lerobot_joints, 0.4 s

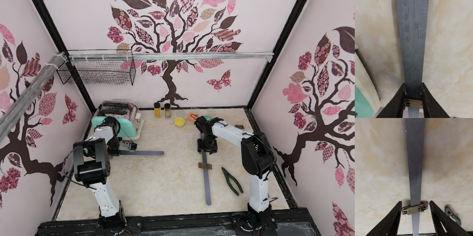R joints 28 117 89 -63 0 32, 336 -125 53, -1 0 -100, -7 -100 0, 52. L joints 11 108 73 -49 -1 100, 355 376 39, 11 5 -99, -99 0 -11, 27. Camera -147 64 889, 67 -3 -74, -3 -100 2
{"right_j1.pos": 28.4, "right_j2.pos": 117.0, "right_j3.pos": 89.3, "right_j4.pos": -63.4, "right_j5.pos": 0.0, "right_j6.pos": 31.9, "right_grip.pos": 58, "left_j1.pos": 10.6, "left_j2.pos": 107.6, "left_j3.pos": 72.8, "left_j4.pos": -48.8, "left_j5.pos": -1.3, "left_j6.pos": 100.5, "left_grip.pos": 30}

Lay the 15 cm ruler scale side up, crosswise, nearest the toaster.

{"right_j1.pos": 28.4, "right_j2.pos": 117.0, "right_j3.pos": 89.3, "right_j4.pos": -63.4, "right_j5.pos": 0.0, "right_j6.pos": 31.9, "right_grip.pos": 59, "left_j1.pos": 11.7, "left_j2.pos": 110.9, "left_j3.pos": 73.3, "left_j4.pos": -50.8, "left_j5.pos": 1.4, "left_j6.pos": 101.2, "left_grip.pos": 0}
